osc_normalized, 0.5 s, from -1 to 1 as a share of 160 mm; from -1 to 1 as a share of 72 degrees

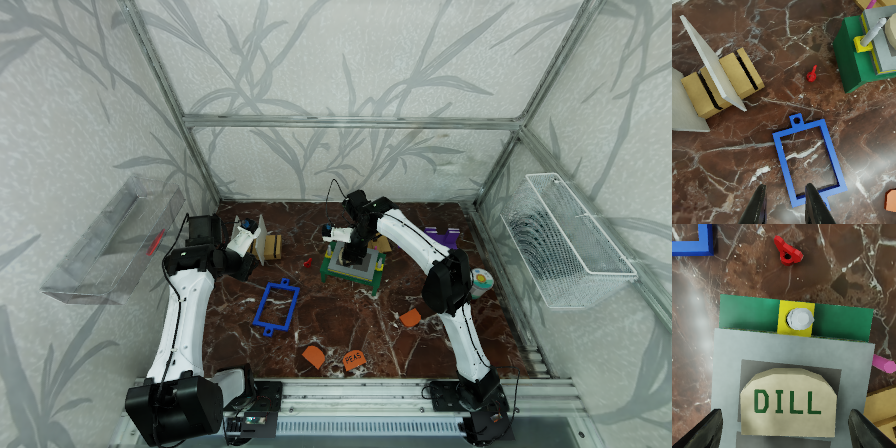R 389 16 129, 6 32 -95, 98 -19 0, 80. L 288 294 232, 51 -25 -82, -44 -90 0, 24. Camera -115 62 886, 64 -1 -77, 0 -100 1

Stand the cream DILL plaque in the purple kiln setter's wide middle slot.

[-0.006, -0.008, -0.033, -0.001, 0.001, 0.000, -0.69, 0.000, 0.000, 0.000, 0.000, 0.000, 0.000, 0.48]
